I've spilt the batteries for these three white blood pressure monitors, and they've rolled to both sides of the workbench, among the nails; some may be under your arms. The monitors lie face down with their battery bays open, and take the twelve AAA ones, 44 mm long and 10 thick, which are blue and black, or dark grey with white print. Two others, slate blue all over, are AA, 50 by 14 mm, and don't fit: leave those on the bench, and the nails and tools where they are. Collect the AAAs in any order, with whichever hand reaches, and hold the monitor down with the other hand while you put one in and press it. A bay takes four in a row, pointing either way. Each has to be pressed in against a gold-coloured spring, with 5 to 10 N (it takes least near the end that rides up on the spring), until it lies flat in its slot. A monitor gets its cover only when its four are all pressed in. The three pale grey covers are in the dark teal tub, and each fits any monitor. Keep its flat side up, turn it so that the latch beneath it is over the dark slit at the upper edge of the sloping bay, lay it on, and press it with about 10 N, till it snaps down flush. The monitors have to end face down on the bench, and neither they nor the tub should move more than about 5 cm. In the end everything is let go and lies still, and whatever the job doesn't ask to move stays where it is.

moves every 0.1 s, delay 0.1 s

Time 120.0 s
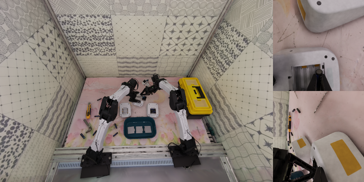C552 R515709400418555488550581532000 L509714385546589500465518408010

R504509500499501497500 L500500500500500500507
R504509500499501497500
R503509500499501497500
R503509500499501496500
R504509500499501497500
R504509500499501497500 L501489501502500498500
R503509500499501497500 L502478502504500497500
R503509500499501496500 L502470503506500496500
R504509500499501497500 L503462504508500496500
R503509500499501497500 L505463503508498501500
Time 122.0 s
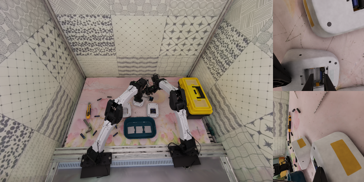C552 R515709400418555488550581532000 L515708384521597513468519407018

R503509500499501497500 L496506502500497502500
R503509500499501497500 L496509502499498502500
R504509500499501497500 L496511501498498502500
R504509500499501496500 L497511501498498502500
R503509500499501497500 L497506502
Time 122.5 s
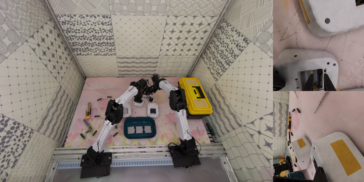C552 R515709400418555488550581532000 L514711384519598511469517407018

R503509500499501497500 L498500503
R503509500499501497500 L498498503
R503509500499501497500 L497498503
R504509500499501497500 L497500502
R504509500499501497500 L497500502
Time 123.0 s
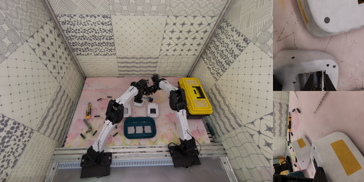C552 R515709400418555488550581532000 L514712384519598511469516406018

R503509500499501497500 L498500502
R503509500499501497500 L498500502
R504509500499501497500 L498500501
R503509500499501497500
R503509500499501496500
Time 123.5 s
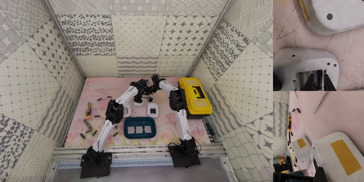C552 R515709400418555488550581532000 L513712384518598511470516406018

R504509500499501496500
R503509500499501497500
R503509500499501497500 L499501501501500501489
R503509500499501497500 L497501502502500502489
R504509500499501497500 L497505501501500502495
R504509500499501497500 L498508500500500502500
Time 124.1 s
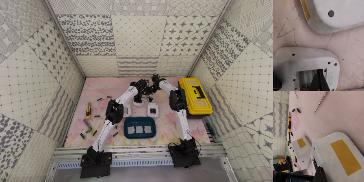C552 R515709400418555488550581532000 L513712385517598512471516406005

R504509500499501497500 L498519498497500503500
R503509500499501497500 L498531496495500504500
R503509500499501497500 L497536494494500504500
R504509500499501497500 L496537492493500505500
R504509500499501497500 L495540490492500506500
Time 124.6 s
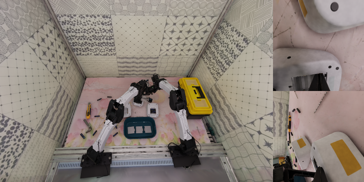C552 R515709400418555488550581532000 L512715385515598511471516406005

R503509500499501497500 L494544489491500506500
R503509500499501497500 L494546488491500506500
R504509500499501497500 L493549488491501506500
R503509500499501497500 L496524493495500503500
R503509500499501497500 L499499497500500500500
R503509500499501497500 L499500497
R503509500499501497500 L499501497
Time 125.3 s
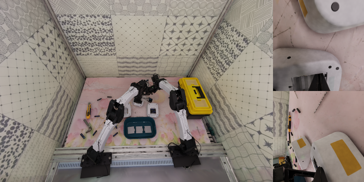C552 R515709400418555488550581532000 L512715385515598511471515406005

R503509500499501497500 L499501497
R503509500499501497500 L499501497
R504509500499501497500 L499501497
R504509500499501497500 L499501497
R503509500499501497500 L499501497
R503509500499501497500 L499501497
R503509500499501496500 L499501497
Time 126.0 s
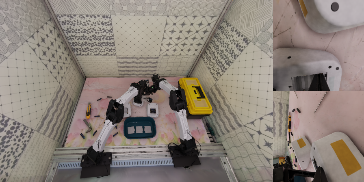C552 R515709400418555488550581532000 L512715385515598512471516406005

R503509500499501497500 L499501497
R504509500499501497500 L499501498
R504509500499501497500 L499501498
R503509500499501497500 L499501498
R503509500499501497500
R504509500499501497500
R504509500499501497500
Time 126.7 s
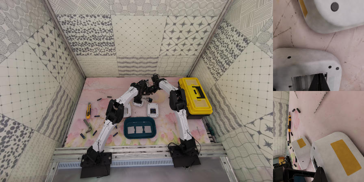C552 R515709400418555488550581532000 L512715385516598512471516406005

R503509500499501497500
R503509500499501497500
R503509500499501497500
R504509500499501497500
R504509500499501497500 L499493497
R503509500499501497500 L498486495
R503509500499501497500 L493476491
R504509500499502497500 L488466487
R504509500499502497500 L473450480500500500521
R503509500499501496500 L465432482504501497521
R503509500499501497500 L446433484507497494513
R503509500499501497500 L433443488508495491500
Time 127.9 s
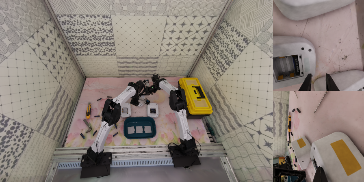C552 R515709400418555488550581532000 L502707374510599504471506405025

R504509500498502497500 L425465489507492489500
R504509500499502497500 L428480494508491487500
R503509500499501497500 L432488496508490486500
R503509500499501497500 L435489498509490485500
R503509500499501497500 L435487499510490485500
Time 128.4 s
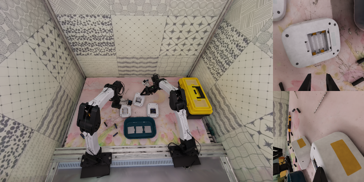C552 R515709400418555488550581532000 L466700362515599502489504401026

R504509500498502497500 L433487499510491485500
R504509500499502497500 L432492498510493487500
R503509500499501496500 L431499497509495488500
R503509500499501496500 L437507499510499491500
R504509500498502497500 L442513501510503494500
